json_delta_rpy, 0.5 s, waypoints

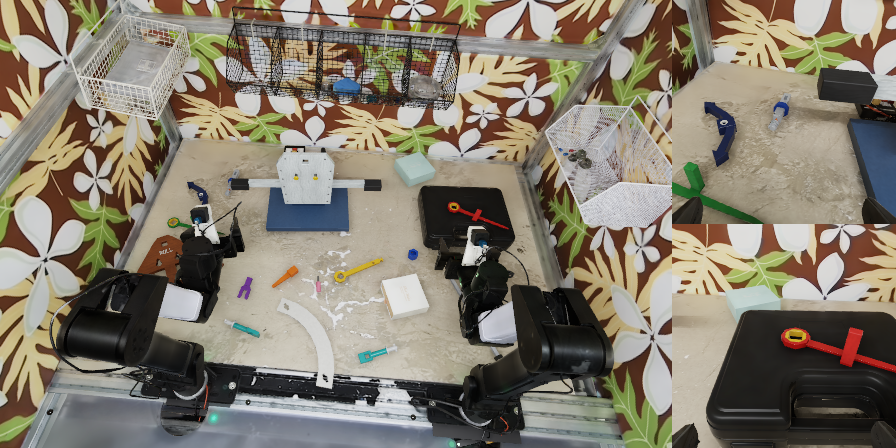R 354 -288 101, 98 6 -20, 6 -100 2, 95. L 346 314 111, 97 15 -21, 17 -98 6, 88. Camera -158 2 876, 57 2 -82, 8 -100 3

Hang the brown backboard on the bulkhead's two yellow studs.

{"left": {"position": {"x": -22.3, "y": 31.5, "z": -11.8}, "rotation": {"roll": -5.8, "pitch": 19.6, "yaw": 2.8}, "grip": 0.63}}
